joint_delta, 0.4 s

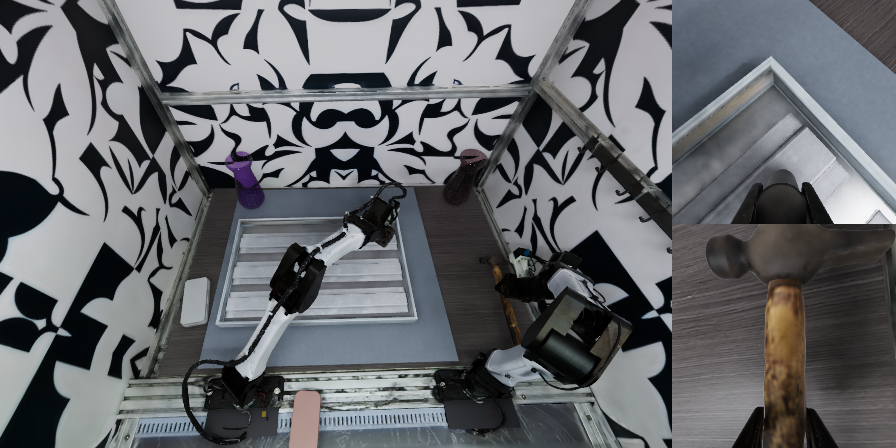R joints -44 85 50 -42 -21 -31, 247 -458 60, 38 11 -92, -15 -97 -17, 25. L joints -42 141 119 -28 -1 1, 467 -116 63, 48 -42 -77, -67 -74 -1, 23. Camera -101 72 880, 60 -2 -80, -3 -100 0

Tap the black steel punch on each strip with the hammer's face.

R501476519498485501475 L500500500500500500486
